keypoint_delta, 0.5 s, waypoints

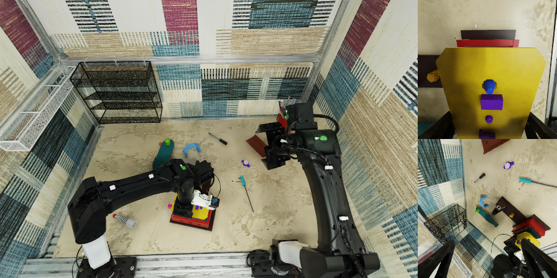R 166 551 419, -36 76 54, 19 62 -76, 90. L -89 772 307, 0 100 1, -21 1 -98, 80. Camera 881, -1 77 63, 100 2 0

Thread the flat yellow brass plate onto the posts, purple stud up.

R500500500501502497499497504 L501518502508499540491500459
